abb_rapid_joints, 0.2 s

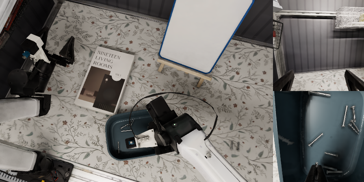R joints 45 99 68 -55 -10 -72, 200 -57 63, -10 18 -98, 89 46 -1, 4. L joints 12 97 27 86 20 -3, 421 338 229, 96 -13 26, -13 -99 -2, 90. Camera 136 -5 750, 31 8 -95, 27 -96 0
T_ROB_R: MoveAbsJ [44.6,99.2,67.9,-54.9,-10.4,-72.0], vmax, fine, tool0;
T_ROB_R: g_MoveTo 4.0;
T_ROB_L: MoveAbsJ [12.0,97.2,27.1,86.0,19.9,-3.0], vmax, fine, tool0;
T_ROB_L: g_MoveTo 89.6;

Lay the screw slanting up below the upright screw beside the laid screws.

T_ROB_R: MoveAbsJ [39.1,87.0,64.4,-58.2,-6.8,-41.7], vmax, fine, tool0;
T_ROB_R: g_MoveTo 0.0;
